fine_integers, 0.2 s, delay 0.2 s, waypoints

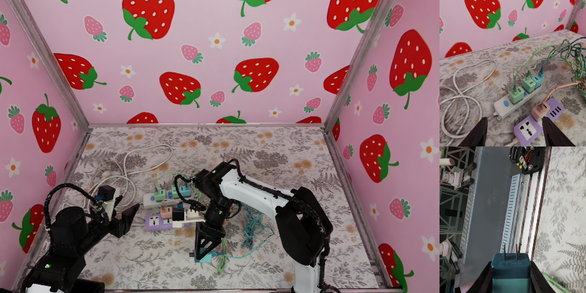R 112 1 158, -68 42 -59, 70 15 -70, 39. L 238 220 195, 84 -41 -35, -44 -90 -1, 62. Camera -126 -54 887, 65 0 -76, -1 -100 0
11246,111,15792,-15936,-15460,2714,3937,23796,22033,19452,23295,-5537,16171,6163

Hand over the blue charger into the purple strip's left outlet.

11164,-447,17687,-16651,-12540,3013,0,23322,20882,19543,22962,-6141,16451,6194
